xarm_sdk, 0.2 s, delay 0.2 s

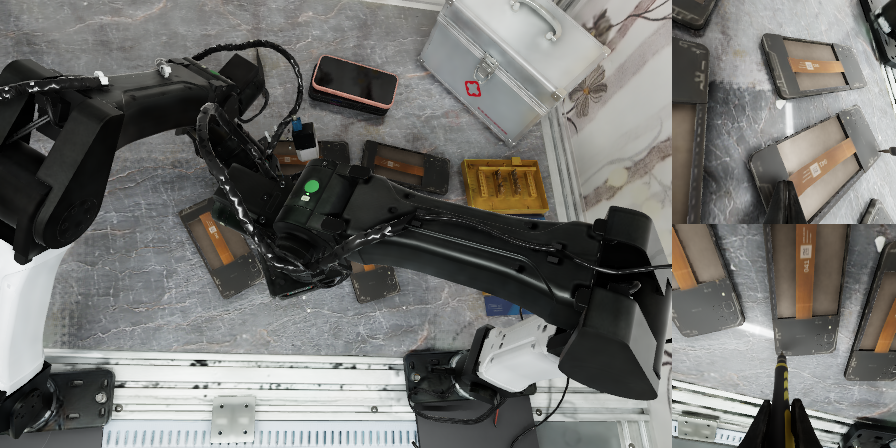R 138 -47 94, -2 -3 -100, 27 -96 2, 14. L 284 -28 21, -43 -63 -65, -87 10 48, 0. Camera -8 10 707, 34 -17 -93, -6 -99 15
right.set_servo_cartesian([138.3, -46.6, 94.3, 178.7, 1.4, 15.4])
right.set_gripper_position(126)
left.set_servo_cartesian([283.9, -28.2, 21.4, 143.7, -36.6, -73.1])
left.set_gripper_position(0)

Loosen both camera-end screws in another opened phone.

right.set_servo_cartesian([139.3, -47.2, 84.3, 180.0, 2.3, 74.4])
right.set_gripper_position(0)
left.set_servo_cartesian([282.4, -22.5, 8.8, 145.0, -33.7, -73.9])
